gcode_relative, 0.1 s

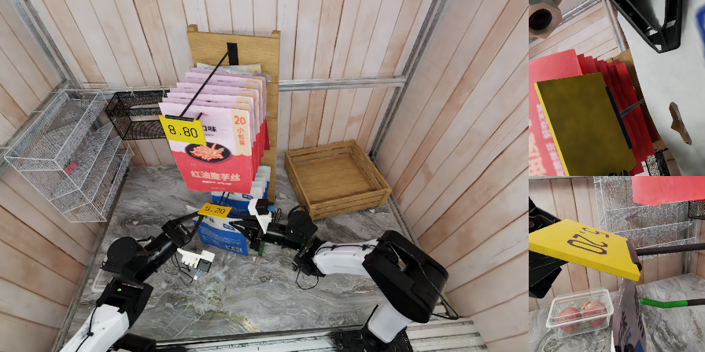R 280 52 247, 33 94 9, 94 -32 -10, 3. L 275 134 300, 68 -73 8, 38 26 -89, 2. Camera -94 -9 858, 66 -4 -75, -8 -100 -1

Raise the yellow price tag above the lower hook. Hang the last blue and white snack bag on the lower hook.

T1 G91 G1 X-0.2 Y0.1 Z0.7 A0.0 B0.0 C0.0 S0.4
T2 G91 G1 X0.0 Y0.0 Z0.0 A0.0 B0.0 C0.0 S2.0
